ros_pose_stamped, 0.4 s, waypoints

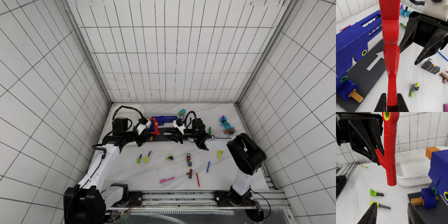R 307 59 189, 6 99 -12, 99 -8 -14, 36. L 287 160 219, 42 -75 -50, -82 -56 15, 9. Camera -120 61 893, 65 0 -76, 0 -100 0
right_pose: {position: {x: 0.3067, y: 0.0594, z: 0.1886}, orientation: {x: -0.580, y: -0.474, z: -0.451, w: 0.486}}
right_gripper: {position: 0.0360}
left_pose: {position: {x: 0.2867, y: 0.1600, z: 0.2190}, orientation: {x: 0.783, y: -0.373, z: 0.406, w: 0.289}}
left_gripper: {position: 0.0094}

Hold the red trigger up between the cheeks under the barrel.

right_pose: {position: {x: 0.3102, y: 0.0760, z: 0.1926}, orientation: {x: -0.535, y: -0.496, z: -0.472, w: 0.494}}
right_gripper: {position: 0.0368}
left_pose: {position: {x: 0.2888, y: 0.1632, z: 0.2195}, orientation: {x: 0.780, y: -0.375, z: 0.416, w: 0.278}}
left_gripper: {position: 0.0000}
